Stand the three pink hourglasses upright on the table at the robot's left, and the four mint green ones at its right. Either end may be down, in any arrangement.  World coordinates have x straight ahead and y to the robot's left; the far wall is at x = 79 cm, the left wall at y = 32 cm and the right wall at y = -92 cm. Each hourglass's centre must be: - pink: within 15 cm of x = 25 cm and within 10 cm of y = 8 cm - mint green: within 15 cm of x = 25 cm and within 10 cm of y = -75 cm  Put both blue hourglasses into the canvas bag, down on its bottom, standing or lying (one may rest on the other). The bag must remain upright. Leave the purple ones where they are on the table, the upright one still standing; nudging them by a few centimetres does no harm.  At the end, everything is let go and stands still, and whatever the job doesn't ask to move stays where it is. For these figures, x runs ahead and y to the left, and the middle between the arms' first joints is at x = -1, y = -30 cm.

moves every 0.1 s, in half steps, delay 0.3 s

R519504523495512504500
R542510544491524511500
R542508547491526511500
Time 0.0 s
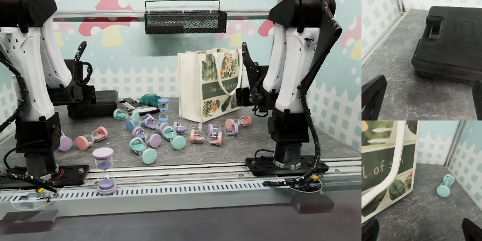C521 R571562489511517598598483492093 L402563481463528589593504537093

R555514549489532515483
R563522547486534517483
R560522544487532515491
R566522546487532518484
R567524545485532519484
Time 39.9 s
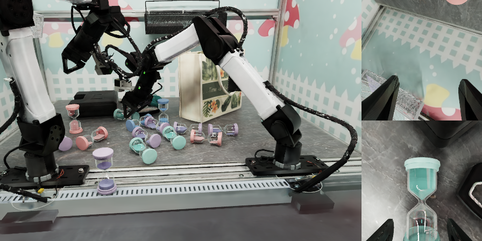C521 R453582483455587522544500590059 L413531453436569535493540408064

R507530495
R507526495
R505518496
R501508498
hold
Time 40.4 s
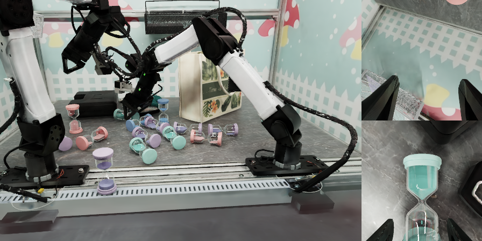C521 R454584483456587521544500590059 L413531453436569535493540408064

R497496501
R497496501
R499496502
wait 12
R498498499500500500460
R498498499500500500460
R500500500501500498460
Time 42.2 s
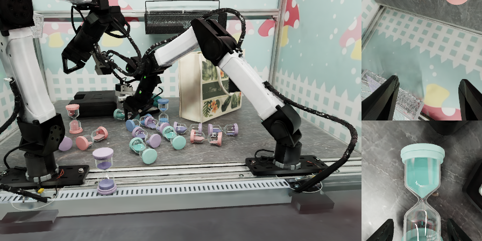C521 R454586483457588521544501590059 L413531453436569535493540408064

R500500500501500498460
R500500500501500498460
R500478500
R500458500
R500432500
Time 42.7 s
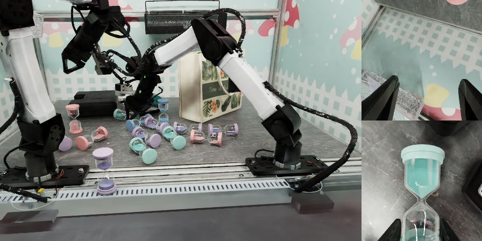C521 R454586483457588520544501590042 L413531453436569535493540408064

R501412498
R504428498
R522424490503496495490
R539420483505494491490
R550404478507492488490
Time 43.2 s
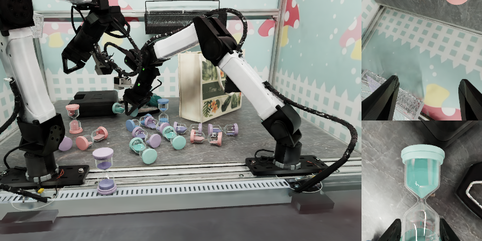C521 R453577484457588520544501590042 L413531453436569535493540408064

R560384479513490489490
R569372479518486489490
R579378478519484488490
R571410480514488487490
R580438476511488481490
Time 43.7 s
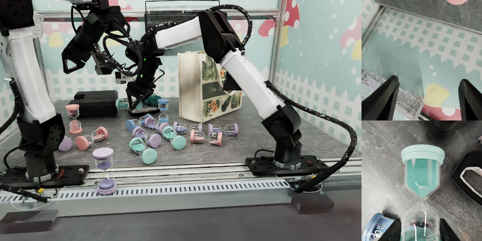C521 R460568480463591518540497592042 L413531453436569535493540408064

R589456472509486475490
R601456468510484471490
R586450475510486478490
R586444475514486480490
R591448473515484478490
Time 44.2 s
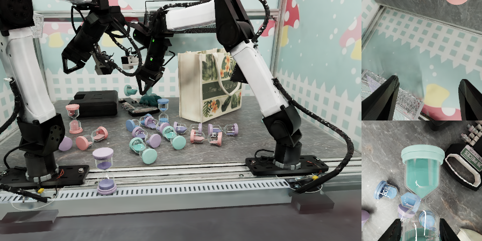C521 R472557476471594520530490595042 L413531453436569535493540408064

R606454468513484473490
R587458476511486476490
R591462478511486476490
R597470475510484474490
R610474468511482469490
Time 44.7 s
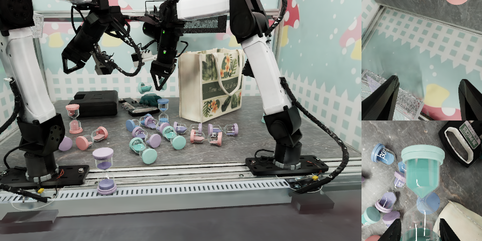C521 R484551472480595522521482596042 L413531453436569535493540408064

R593472474510486474490
R592472476510484474490
R596480476510484471490
R613488472508482465490
R591486478509486473490
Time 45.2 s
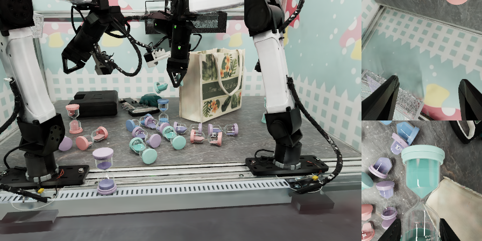C521 R499547469491596526508475596042 L413531453436569535493540408064

R590484480509484473490
R594488480508484470490
R608494476506482465490
R616494474508482461490 L501516494498492495500
R617494477509480459490 L505532487497482489500
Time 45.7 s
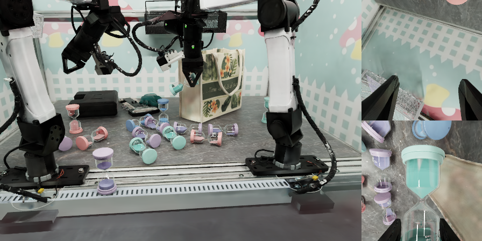C521 R512547466502596528497472596042 L413531453436569535493540408064

R612494476508482461490 L507544483495474485500
R614496482508482458490 L513554477493468480500
R616498483507482456490 L516558472494464478500
R607498485506482457490 L514552471494464478500
R608496488507480456490 L515554469494462478496
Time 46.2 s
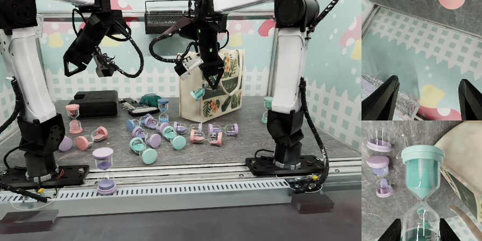C521 R532548463519593532480471594042 L414535452436571528502538407064

R610496489509480457490 L517556466492460477500
R603496489508482458490 L516552468493462480500
R603496489507482456490 L518554464491460479500
R602496491509482452490 L520558461490458478500
R593498491507484456490 L517554462489460482500
